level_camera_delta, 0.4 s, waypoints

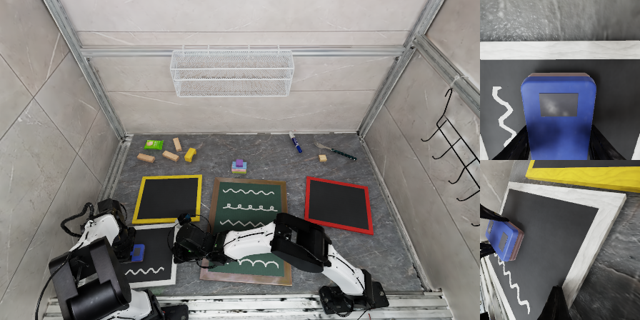R -217 877 294, -73 66 18, 66 61 43, 0. L -378 867 283, -15 99 -3, -8 1 100, 53. Camera 898, 1 78 62, 100 -1 0

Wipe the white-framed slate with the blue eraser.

R507513499499500495500 L523461506515500507485
